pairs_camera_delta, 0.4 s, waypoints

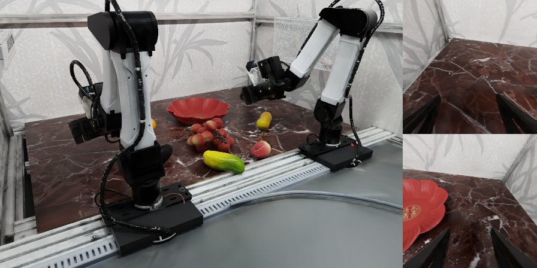R 192 -157 1184, -34 3 94, 89 -33 33, 69. L -345 -18 923, -59 10 80, 74 -33 59, 94. Camera 445, 0 -91 -41

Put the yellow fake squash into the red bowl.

R: position x=+26 y=+26 z=-41 rotation rx=-22.7 ry=+22.1 rz=+13.3 grip=-1 | L: position x=+0 y=+0 z=+0
